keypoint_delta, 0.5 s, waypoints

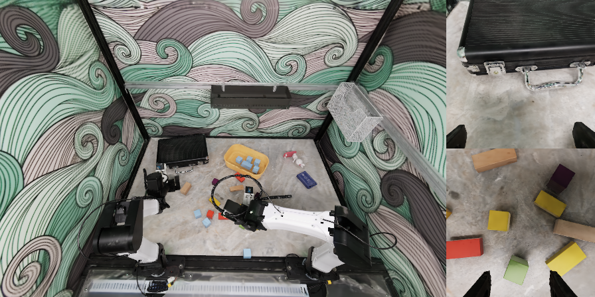R 99 782 304, 5 87 49, 100 -1 -9, 51. L -282 809 497, -3 53 85, 100 -5 6, 93. Camera 886, 0 76 66, 100 0 0

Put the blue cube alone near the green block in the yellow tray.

R503525374483510472492510487 L500500500
